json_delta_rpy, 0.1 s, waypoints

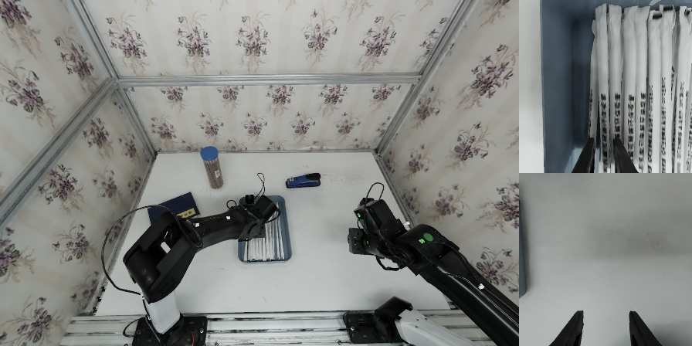R 204 -245 166, 46 -4 -89, -9 -100 0, 40. L 307 81 31, 40 2 -91, 3 -100 -1, 16. Camera -60 51 789, 65 -1 -76, -2 -100 0

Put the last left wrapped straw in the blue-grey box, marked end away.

{"right": {"position": {"x": 0.3, "y": -0.5, "z": 0.1}, "rotation": {"roll": -0.1, "pitch": 0.0, "yaw": -0.4}}, "left": {"position": {"x": -21.5, "y": 10.7, "z": 60.4}, "rotation": {"roll": -0.2, "pitch": 0.3, "yaw": 0.2}}}
